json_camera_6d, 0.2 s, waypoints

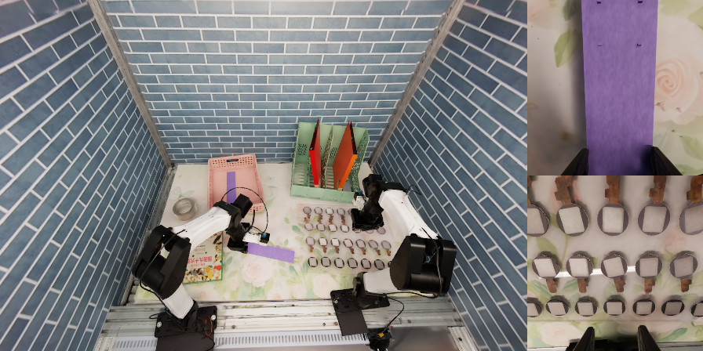R 372 207 834, -2 67 74, 100 4 -2, 33. L -70 278 848, 25 68 68, -19 73 -66, 46. Camera 891, 1 -66 -75
{"right": {"position": [0.372, 0.207, 0.834], "rotation": [0.044, -0.742, 0.669, 0.999, 0.044, -0.018], "gripper": 0.033}, "left": {"position": [-0.070, 0.278, 0.848], "rotation": [0.948, -0.034, -0.316, -0.193, 0.728, -0.658], "gripper": 0.046}}

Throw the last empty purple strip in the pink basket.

{"right": {"position": [0.372, 0.207, 0.834], "rotation": [0.045, -0.741, 0.669, 0.999, 0.044, -0.018], "gripper": 0.032}, "left": {"position": [-0.071, 0.270, 0.848], "rotation": [0.958, -0.081, -0.276, -0.131, 0.732, -0.669], "gripper": 0.042}}
